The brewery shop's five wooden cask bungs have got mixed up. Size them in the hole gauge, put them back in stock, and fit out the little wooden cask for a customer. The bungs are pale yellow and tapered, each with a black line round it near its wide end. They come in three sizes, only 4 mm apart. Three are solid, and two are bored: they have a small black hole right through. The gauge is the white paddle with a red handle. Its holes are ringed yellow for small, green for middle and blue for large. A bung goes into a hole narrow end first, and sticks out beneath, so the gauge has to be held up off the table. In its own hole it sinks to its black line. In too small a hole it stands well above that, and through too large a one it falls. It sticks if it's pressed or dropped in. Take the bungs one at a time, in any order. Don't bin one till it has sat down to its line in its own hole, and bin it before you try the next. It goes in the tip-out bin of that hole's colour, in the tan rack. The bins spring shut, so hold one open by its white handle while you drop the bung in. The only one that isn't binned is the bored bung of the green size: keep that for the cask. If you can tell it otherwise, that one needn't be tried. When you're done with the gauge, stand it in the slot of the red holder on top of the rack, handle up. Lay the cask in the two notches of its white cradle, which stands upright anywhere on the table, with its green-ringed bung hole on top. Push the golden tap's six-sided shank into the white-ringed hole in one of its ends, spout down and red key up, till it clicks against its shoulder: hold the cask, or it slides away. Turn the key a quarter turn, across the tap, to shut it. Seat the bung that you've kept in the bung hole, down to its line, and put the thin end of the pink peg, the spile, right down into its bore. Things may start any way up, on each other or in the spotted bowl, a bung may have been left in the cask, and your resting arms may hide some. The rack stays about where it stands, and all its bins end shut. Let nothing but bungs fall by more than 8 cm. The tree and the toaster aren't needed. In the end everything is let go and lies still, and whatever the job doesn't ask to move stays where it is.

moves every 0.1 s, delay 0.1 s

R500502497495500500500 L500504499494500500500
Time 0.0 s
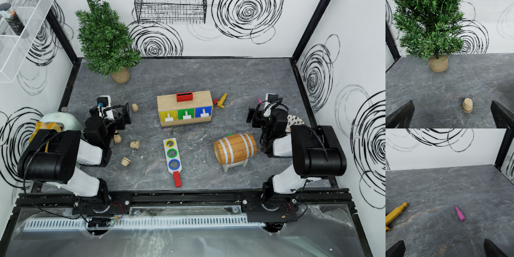C559 R571699396499535594600507499095 L423689391504520598600496497095

R500504494489500500500 L500508498488500501500
R499489493488500500500 L500494497487500501500
R498473495489499500500 L501479498488500501500
R494473493486498499500 L502482495483501502500
R490485488480497499500 L504497492476502503500
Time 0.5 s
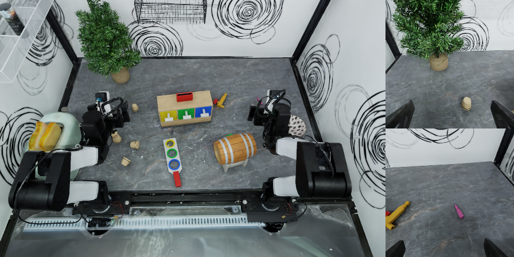C559 R571688395499543590600507498095 L423679391504528596600496497095

R485501479473495498500 L506515485468504504500
R482508473470493497500 L508525478463505505500
R483505464469493496500 L508522468462505505500
R484499459470493495500 L508516460463506505500
R486493450471492494500 L506507450464506505500
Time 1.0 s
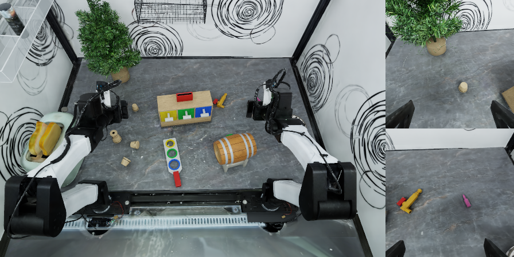C559 R564685387493568573600505505095 L425681385505562578600499495095

R488489444471492494500 L505503443464507505500
R491483442474492494500 L504494440468507505500
R492478443477492494500 L504487440471507504500
R495477452484493494500 L504483449479506503500
R496478461489494495500 L503481459485505502500
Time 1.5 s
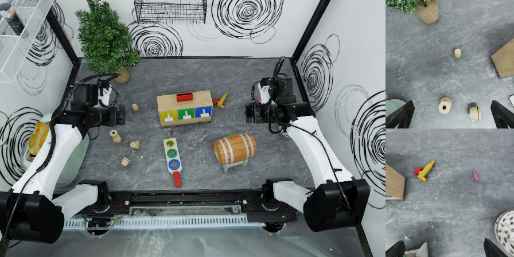C559 R559676373491582556599503513095 L426675371506582557599500490095

R499487473492496496500 L502489471490504501500
R501494483495498497500 L502495481493503501500
R502498491497499498500 L502498488496502500500
R501497495 L502496492
R501496497 L502494495
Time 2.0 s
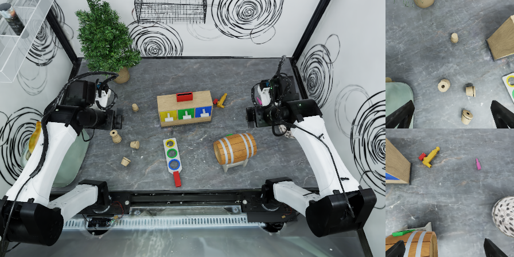C559 R559674367491586550599501515095 L426674364505587550599500488095

R501495498 L503493496
R500494499 L503493498
R500494500 L502494499
R500496500 L501497500
hold
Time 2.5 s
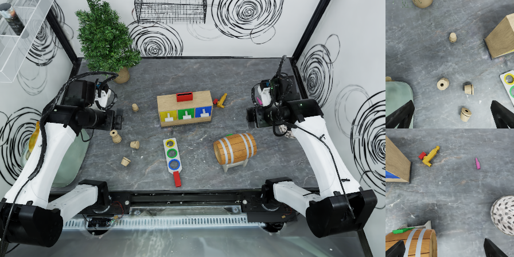C559 R559673366492586550599500516095 L426673363507586550599500487095

hold
hold
hold
L519502492489497492460
L539505484478494484460
L564506473464490479465
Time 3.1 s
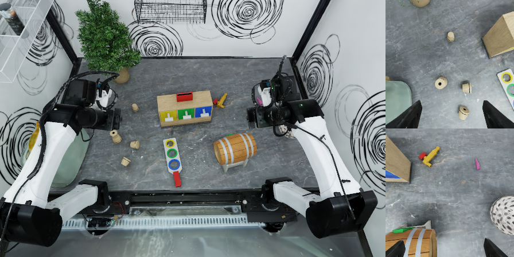C559 R559672366492586550599500516095 L432671363512588545599494485056

L576509462453486479484
L581508450447484486492
L579504443446482493500
L572508441451483501500
L565515442455484507500
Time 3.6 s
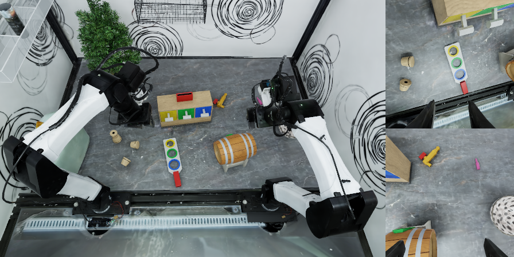C559 R559672366492586550599500516095 L471672349528596490596472502041

L553541453464485510500
L545563465471486510500
L526582466476488512500
L513592463479490514500
L498580462483492514500
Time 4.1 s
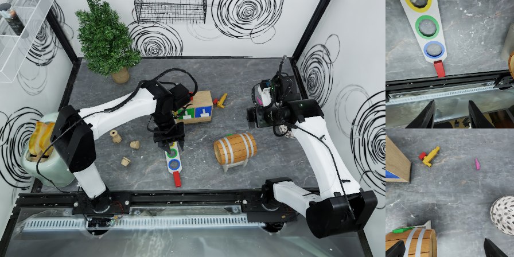C559 R559672366492586550599500516095 L486695335518590461598487516041

L491563464486494513500
L492537478491495509500
L494520488494496506500
L494510493496496505500
L491508492496496506500
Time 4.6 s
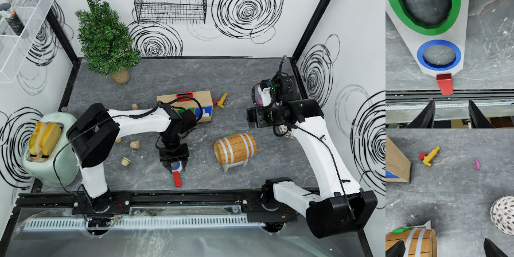C559 R559672366492586550599500516095 L486709328514588455598494519041

L489508491495497506500
L488508491495497507500
L489507491495498506500
L491505494496498505500
L493502495497499504500
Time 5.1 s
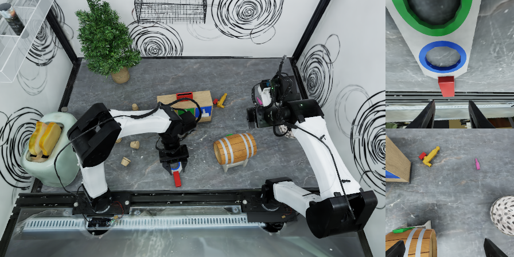C559 R559672366492586550599500516095 L485711326512587453598498521041

L495500497
L497500498
L498500499
hold
hold
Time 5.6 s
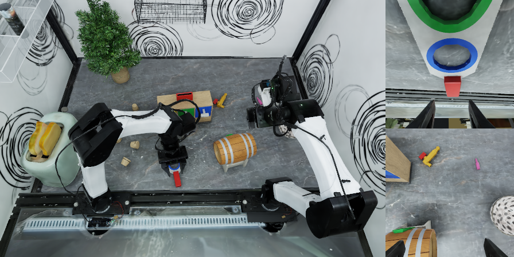C559 R559672366492586550599500516095 L484711325510587451598501522041

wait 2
L504504498500499499500
L508509495499498499500
L508515493
L508518492
L507517494
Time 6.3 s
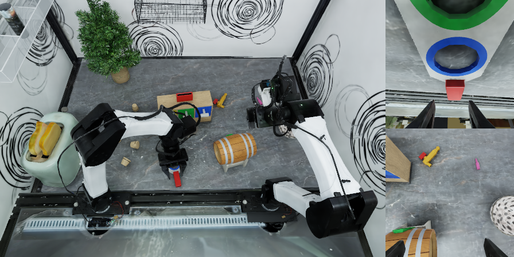C559 R559672366492586550599500516095 L483715322509585449597504523041

L507514496502500497500
L508511498502500497500
L507509498
L506505500
L506503501
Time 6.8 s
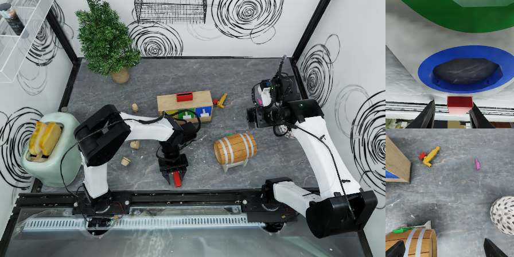C559 R559672366492586550599500516095 L483719321509586449597504523041

L505502501
L505502501
L505502501
L505502501
L504502500501501498460
L503501500500501499460
L499495499500502500477
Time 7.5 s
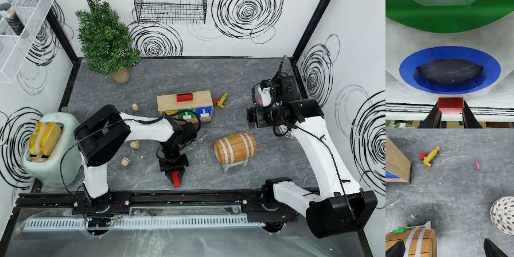C559 R559672366492586550599500516095 L484719321510586449597502524023

L497488499500503501478
L496482503504510498478
L495477508507517495490
L491479518514533490490
L487482526520547486490
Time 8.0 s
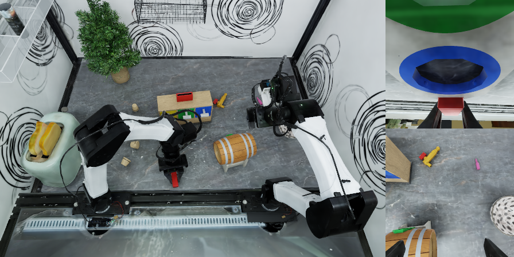C559 R559672366492586550599500516095 L482716322505588452600498507023

L481486533523560486490
L477488537524567487490
L476486541523572490490
L476484543521575493490
L475481544519576498490
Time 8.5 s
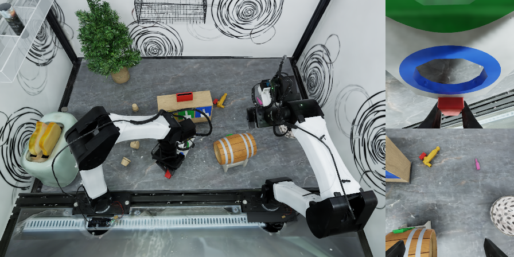C559 R559672366492586550599500516095 L476715330491596473579490440023

L475479546518576502490
L476474547515576506490
L477470548514576510490
L478466549511575514490
L479463549510574518490
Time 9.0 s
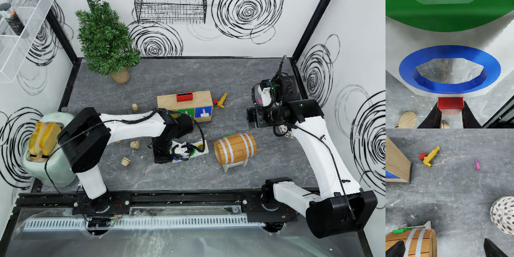C559 R559672366492586550599500516095 L467711343474597503502503400023

L484462548509569519490
L488462547509563520490
L491481546510549515490
L493499547511537510490
L485517536507522508490
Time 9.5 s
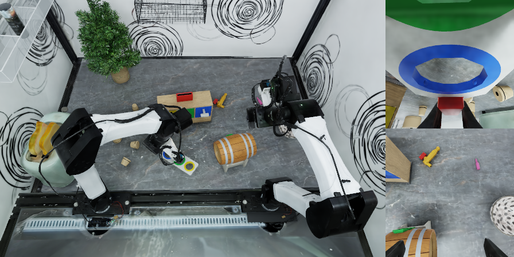C559 R559672366492586550599500516095 L462706356467590529437502423023

L477527525504512508490
L485517519504507505490
L494506516504504503490
L502496515505503500490
L503493514505502499490
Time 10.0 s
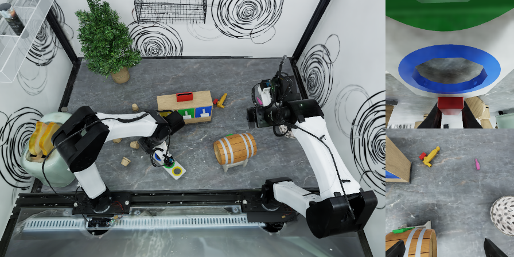C559 R559672366492586550599500516095 L456715359464588531430496429023

L501493512505502500490
L500493511504501501490
L500493510504501501490
L500494507
L502495506
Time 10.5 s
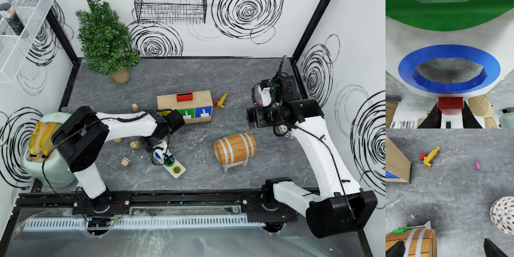C559 R559672366492586550599500516095 L455714361463587534429498430023

L502496504
L502496503
L501498501
hold
hold
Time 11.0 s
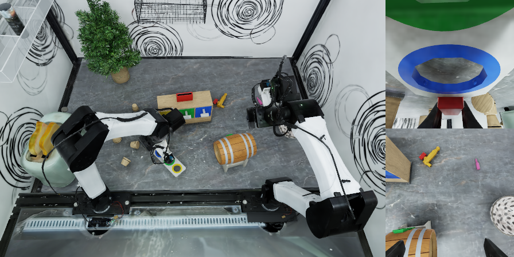C559 R559672366492586550599500516095 L456713362464586535429499430023

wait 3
R498512491489506507500 L501504501501500498490
R497523482478513514500 L502510502
R497533473464523522500 L500514501
R498535468457532527500 L497518497
R497528467455536528500 L495518495498500502490
R494520466455538528500 L494517494497500503490
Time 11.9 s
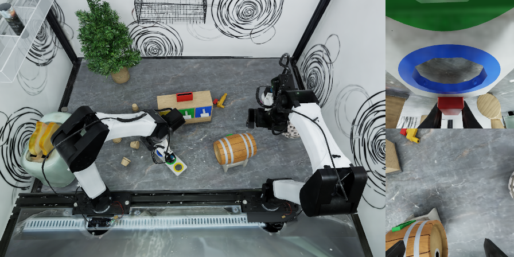C559 R561687359480597513595523478095 L457715363467586538429503430023

R491510469457539527500 L495514495497500503490
R489504472458539526500 L494514494497500503490
R487497475459539526500 L494513494497500503490
R487491478459539525500 L494513493497500503490
R489487483460538525500 L494512493497500503517
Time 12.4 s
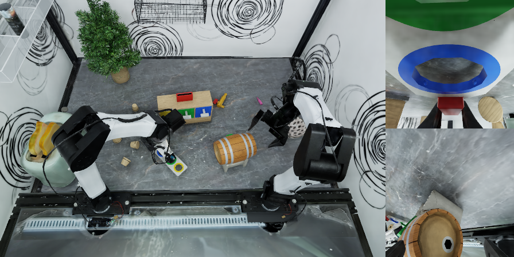C559 R562692354455588487567524430095 L457715364467586538429504430023

R490485488460537524500 L493512493497500503517
R493486491465531521500 L494510494497500503516
R494486493470526518500 L497507496
R494485493479517513500 L497503497498499502500
R492484493486510509500 L496501496
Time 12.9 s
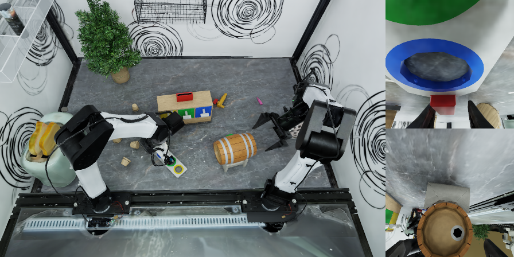C559 R563693354432571480534506406095 L456718362464586536429500430039

R492484492490506507500 L497490492498499502500
R492486492491504506500 L498480488498499503500
R493487491492503505500 L501471487498499503500
R493487491492503505500 L507463489
R494489492493502505500 L511458495502500498500
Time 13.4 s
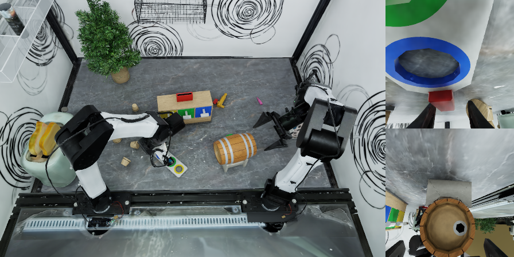C559 R562691354430568480530503405095 L455714359461586533429495430039

R495491493494502504500 L510458500503500496500
R497494493495501503500 L505469500502499497500
R498495493495501502500 L502479498
R498496493495500502500 L500488497
R498496493495500501500 L500490497
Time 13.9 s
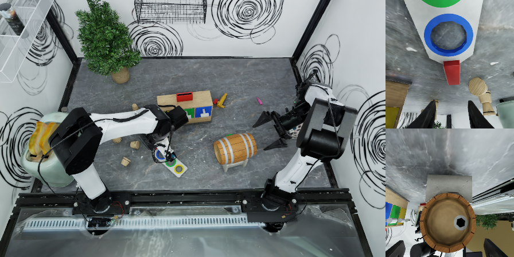C559 R561690354428566480528502404095 L457706360463586535429498429039

R498496493495500501500 L502490498
R498495493496500501500 L503490499
R498495493496499501500 L504490499
R498495493496499501500 L504493500
R497495493496499501500 L502497499
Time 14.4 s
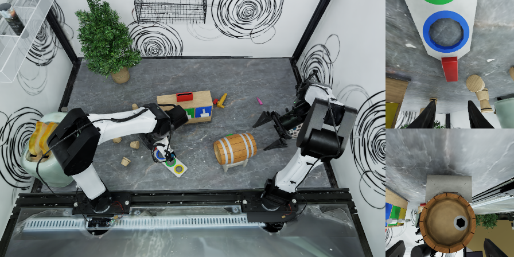C559 R561690354428566480528502404095 L458704360464586535430499429039

R497495493496499501500
R497496493496500501500
R498496493496500501500
R498496493496500501500
R493497490506498503500
R488499487516497505500
R482501486515498505500
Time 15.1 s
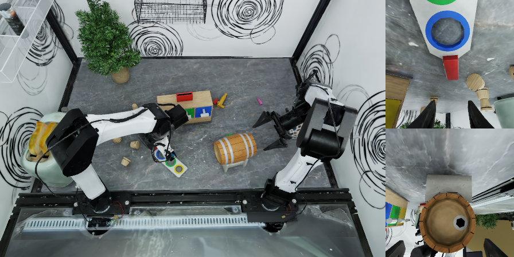C559 R559689349426565481529505405095 L458704360464586535430499429039

R479503494513499502500
R484510505511500500500
R488517510510500500500
R495522514510501499500
R499526515511500497500
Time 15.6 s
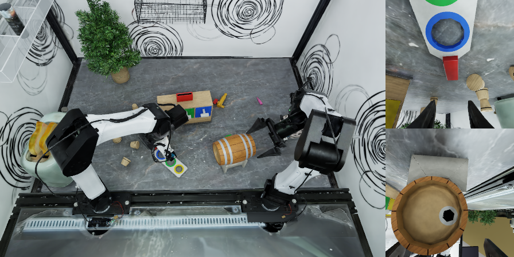C559 R553688345423560481529506404095 L458704359464586535430499429039

R502528515511499496500
R503529514511498495500
R504527514511498494500
R506526514510497494500
R507525513510497493500
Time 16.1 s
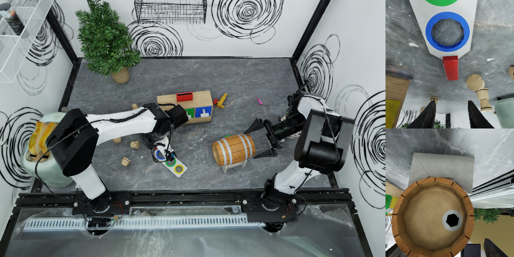C559 R551689346421559483527508404095 L458704359464586535430499429039

R507524513510497493500
R507524513510497493500
R507524513510497493500
R508523512510497493460
R508521511509498493460
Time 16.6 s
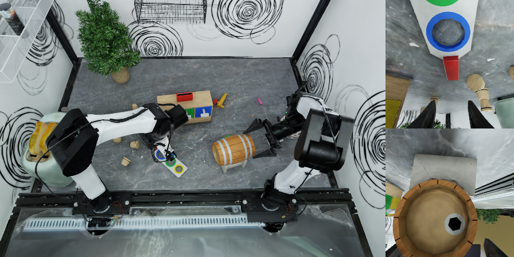C559 R550690347420558484527510404080 L458704360464586535430500429039

R509520508507497492460
R509520509508497492460
R509520509508497492460
R509520509508497492490
R509520509508497492490
R509520509508497492490
R509520509508497492490
R509520509508497492490
R509520509508497492490
R509520509508497492490
R509520509508497492490
R509520509508497492490
R509520509508497492490
R509520509508497492490
R509520509508497492490
R509520509508497492490
R500500500500500500490
hold
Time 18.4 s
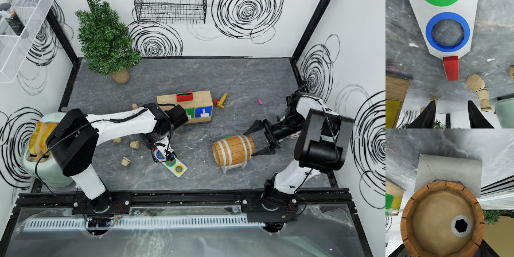C559 R550690346420558483527509404080 L458704359464586535430499429039

hold
R500501504
R501501508505501500490
R501501508506501500490
R500501508506501500490
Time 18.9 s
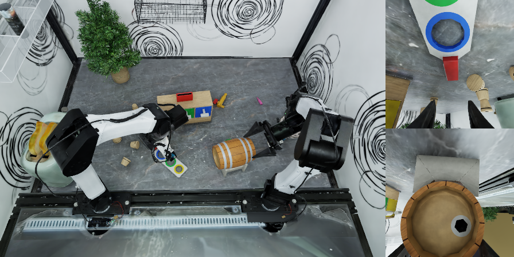C559 R550690344421558480528505404080 L458704359464586535430499429039

R500502508505501500515
R501501508505501500515
R501501508505501500513
R500500506504501501500
R500499505503501501500
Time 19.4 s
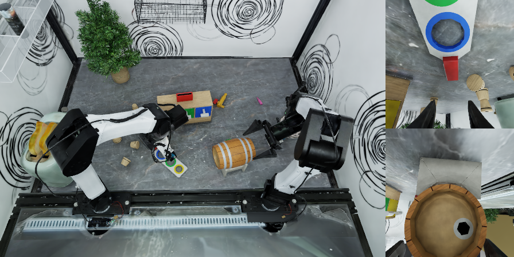C559 R551691346422559482528507404094 L458704359464586535430499429039

R499498503
R499498503502500501500
R500499503503500501500
R503500504508499501500
R506502505513499501500
R508503505517499501500
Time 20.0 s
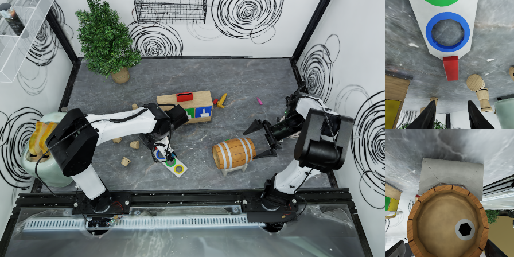C559 R551691346421559483528511405094 L458704359464586535430499429039

R510505505518499500500
R510506505517499500500
R510506504515500499500
R506507504511500499500
R503508504507499499500
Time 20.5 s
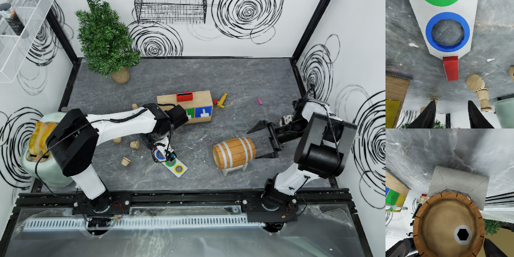C559 R554692347421561496526527407094 L458704359464586535430499429039

R500508502504499500500
R499508501
R499507501
R500505501
R500503501
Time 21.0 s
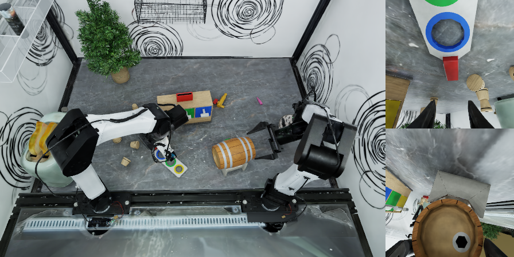C559 R554694348421561497526529408094 L458704359464586535430499429039

R500503501
R500503501
R500503501
R500502501
hold
hold
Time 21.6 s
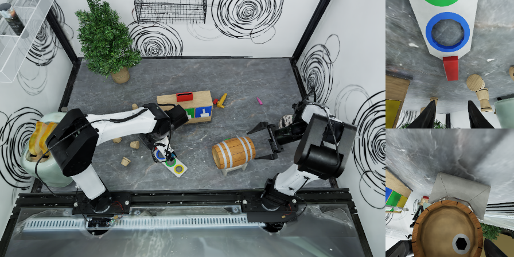C559 R554694348421561497526530408094 L458704359464586535430499429039

hold
hold
hold
hold
R500500498497498500500
R500500496495496501500
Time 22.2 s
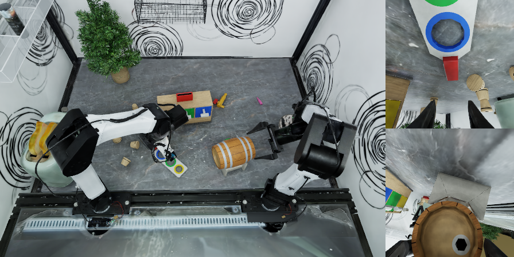C559 R554695348420560496526530408094 L458704359464586535430499429039

R500501497495496500500
R500500499497497499500
R500499500
R500500500
R499502500
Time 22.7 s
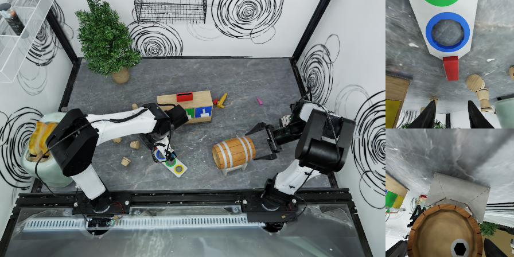C559 R553696348420559493529528408094 L458704359464586535430499429039

R498503500
R497503498
R496503497497501499500
R496501496497502499500
R497499496497502499500
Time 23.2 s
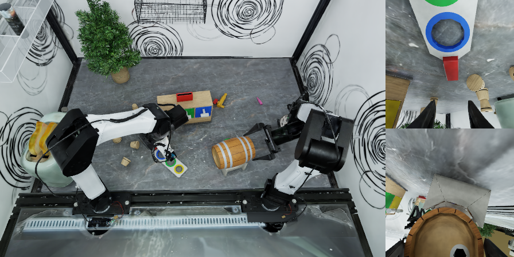C559 R552698347420560492530528409094 L458704359464586535430499429039

R498498497
R499497498
R499497498
R499496498
R499496498499501500460
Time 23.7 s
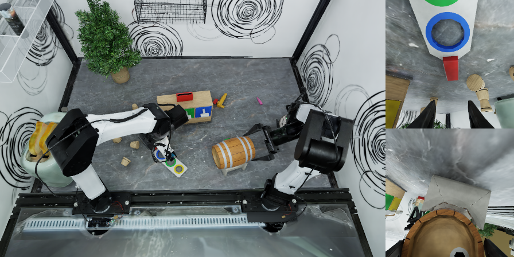C559 R552698347420560492530527409094 L458704359464586535430499429039

R499497498499501500460
R499497498498501500460
R499497497498500500460
R499498498498500501460
R499498498
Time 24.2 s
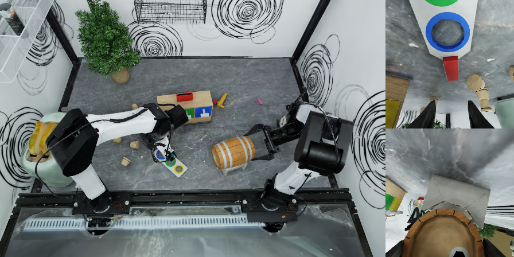C559 R552698347421561492530527408091 L458704359464586535430499429039

R499498498
R499498498
R499498498
R499498498
R499498498
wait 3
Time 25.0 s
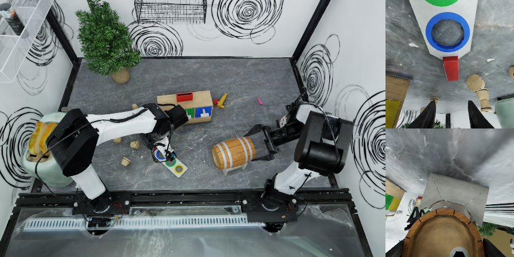C559 R551697346421560491530526408091 L458704359464586535430499429039

hold
hold
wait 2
R500496500
R499492499499500501490
R499485499
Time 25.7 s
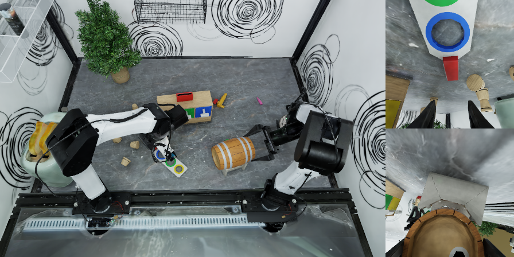C559 R551696346420560490530525408091 L458704359464586535430499429039

R499480499
R501473503507497499490
R502467505515494498490
R505460511528489495490
R506456514538484493490
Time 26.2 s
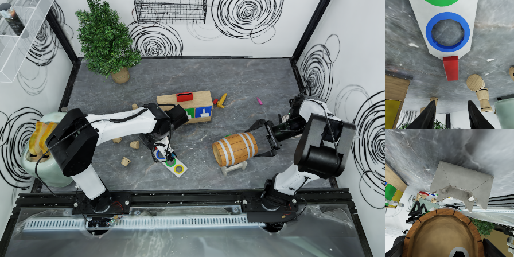C559 R552686350422563495537539416091 L458704359464586535430499429039

R506453514544481490490
R506452514548478488490
R506455512549475486490
R507458513550473485490
R509470517548468485490
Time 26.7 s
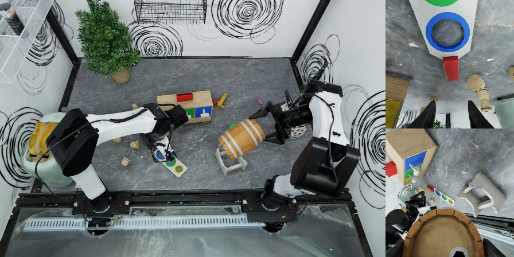C559 R554669354429570513559568457091 L458704359464586535430499429039

R510480522547464485490
R512490528545461485490
R514496532544460486490
R515498534545459485490
R515498535546459485490
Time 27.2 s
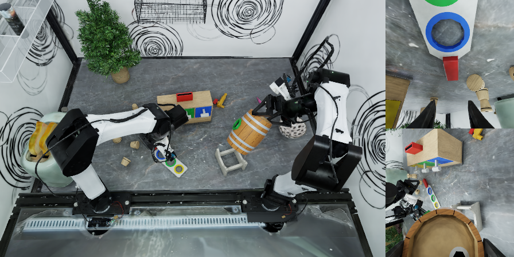C559 R557664362431571514572566522091 L458704359464586535430499429039

R515498536547459485490
R516499539548458485490
R517506542548458485490
R518512544548458484490
R517528542543461486490
